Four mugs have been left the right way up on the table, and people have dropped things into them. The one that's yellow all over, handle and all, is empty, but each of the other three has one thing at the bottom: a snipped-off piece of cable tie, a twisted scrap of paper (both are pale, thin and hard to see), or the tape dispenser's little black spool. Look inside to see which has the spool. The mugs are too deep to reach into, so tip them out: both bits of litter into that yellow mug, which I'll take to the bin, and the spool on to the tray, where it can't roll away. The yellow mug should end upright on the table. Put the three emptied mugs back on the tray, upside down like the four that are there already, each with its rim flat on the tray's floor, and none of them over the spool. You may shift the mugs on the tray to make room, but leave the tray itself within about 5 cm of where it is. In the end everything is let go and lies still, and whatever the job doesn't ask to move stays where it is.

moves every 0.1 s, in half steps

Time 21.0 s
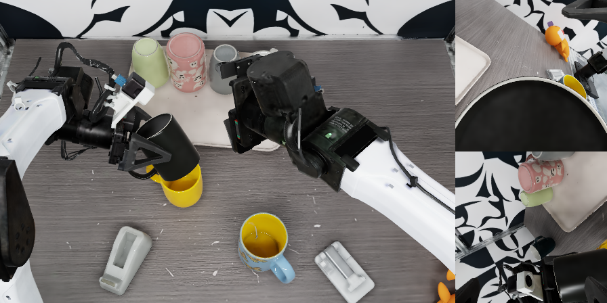C564 R496646344450558564521580444093 L469671334594535498517449416081

L518496503551504546490
L510482505539498543490
L499472517531492536490
L479482550525488532490
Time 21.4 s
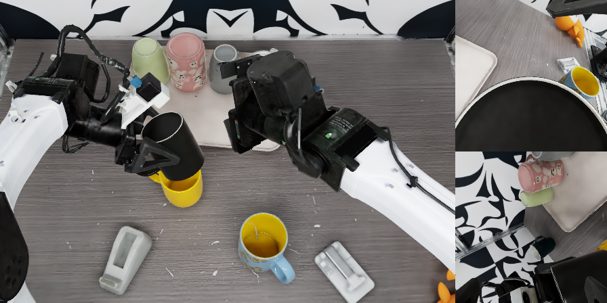C564 R496646344450558564521580444093 L471668332588547502521463410081

L468492576525486532490
L462502594525486529490
L456524602519486528490
L457542588512486526490
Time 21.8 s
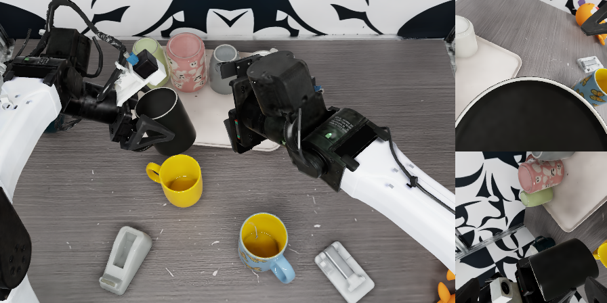C564 R496646344450558564521580444093 L467665344583555512530474408081

L460550585512488526490
L460548585515488527490
L464538584518490524490
L461542589519490526490
